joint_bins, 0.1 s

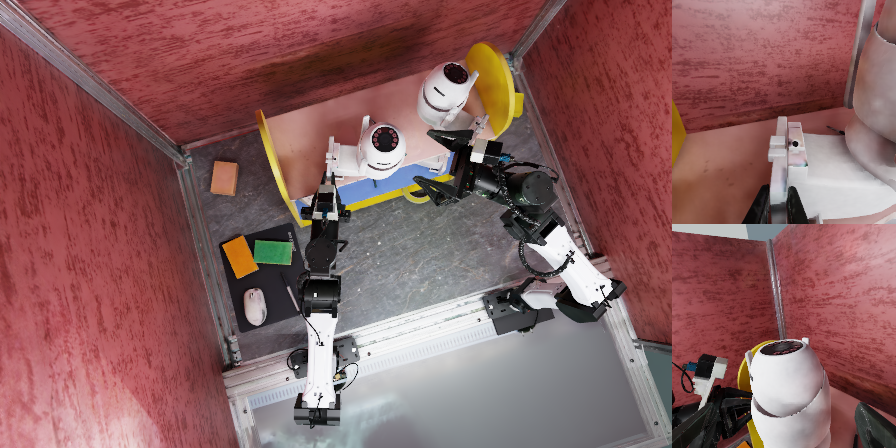R joints 28 90 105 -2 -25 14, 369 -20 568, 59 79 20, 81 -57 -13, 91. L joints -18 75 78 -4 3 0, 412 161 454, 94 -35 -2, -35 -94 -1, 9. Camera 186 209 1328, 14 -4 -99, -29 -96 0

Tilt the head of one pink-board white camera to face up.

128 128 128 128 128 128 255 128 128 128 128 128 128 0
